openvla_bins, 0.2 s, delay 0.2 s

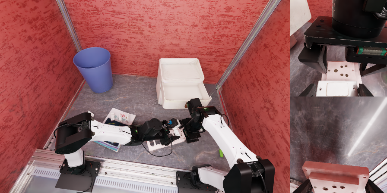R 210 207 724, -18 57 80, 26 81 -52, 69. L 158 187 698, 89 5 46, 27 75 -60, 56. Camera 821, 2 -62 -78

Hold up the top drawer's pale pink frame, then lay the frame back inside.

128 128 128 128 128 128 157 128 129 129 128 128 128 43
